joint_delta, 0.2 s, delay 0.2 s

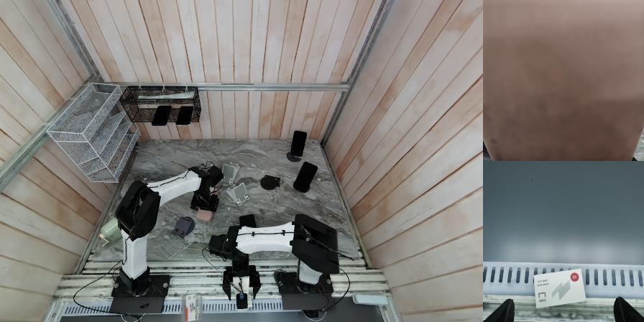R joints 75 95 55 -65 -36 -112, -43 -68 71, -65 -3 -76, -3 100 -2, 78. L joints -36 116 85 -62 1 -28, 288 88 39, -6 3 -100, -16 -99 -3, 67. Camera -128 -63 888, 64 -1 -77, -2 -100 0

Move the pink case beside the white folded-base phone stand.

R500500500500500500501 L436490441586498453489
